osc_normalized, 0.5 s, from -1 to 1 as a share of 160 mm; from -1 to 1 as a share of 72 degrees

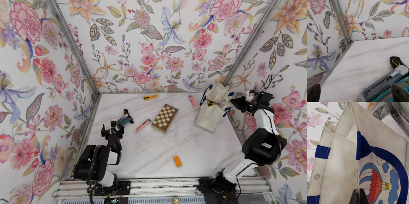R 468 -482 222, 82 26 -52, -24 -66 -71, 5. L 351 348 121, 93 35 -10, 32 -92 -24, 96. Camera -89 79 899, 63 -2 -77, -2 -100 1

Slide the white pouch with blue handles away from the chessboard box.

[0.002, -0.001, -0.003, 0.000, 0.000, 0.000, 1.00, 0.000, 0.000, 0.000, 0.000, 0.000, 0.000, -1.00]
